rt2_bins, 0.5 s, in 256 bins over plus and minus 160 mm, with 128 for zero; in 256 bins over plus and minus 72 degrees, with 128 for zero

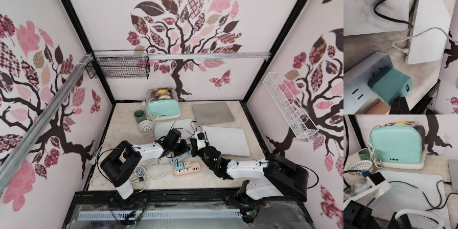R 279 -46 161, 87 45 -22, 44 -89 -10, 6. L 258 -33 84, 20 -73 -65, 10 -65 75, 0. Camera -125 70 883, 64 0 -77, -1 -100 -1

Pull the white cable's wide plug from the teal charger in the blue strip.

0 116 119 101 110 142 129 255 136 113 146 121 123 126 255
